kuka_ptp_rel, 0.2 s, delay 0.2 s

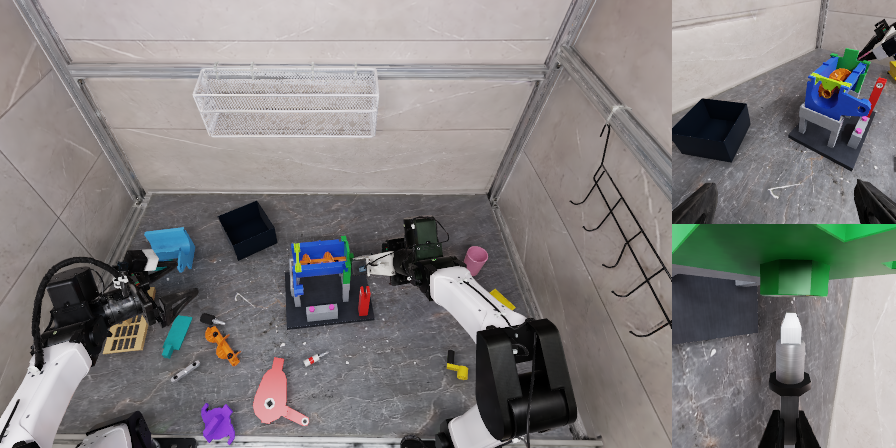R joints 11 88 55 -12 -12 -88, 403 -190 140, 63 34 -70, 72 9 69, 9. L joints 19 57 31 -8 63 31, 287 247 216, 65 -72 -24, -74 -67 1, 88. Camera -115 -77 873, 65 1 -76, 1 -100 0

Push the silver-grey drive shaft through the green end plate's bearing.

R: PTP_REL {A1 0.90, A2 0.02, A3 0.02, A4 0.11, A5 0.64, A6 0.64}
R: GRIP(0.0)
